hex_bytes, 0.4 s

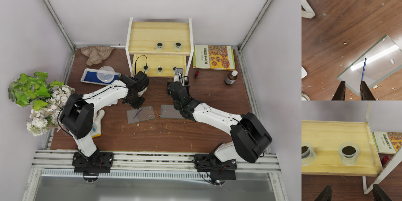R 117 775 510, 3 38 92, 100 -3 -2, 59. L -101 874 427, 2 99 11, 82 5 -56, 23. Camera 949, -2 89 46, 100 2 0

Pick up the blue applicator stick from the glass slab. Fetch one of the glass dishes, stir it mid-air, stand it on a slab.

8077F68037F380B80361482787580F7BA77B854C3D
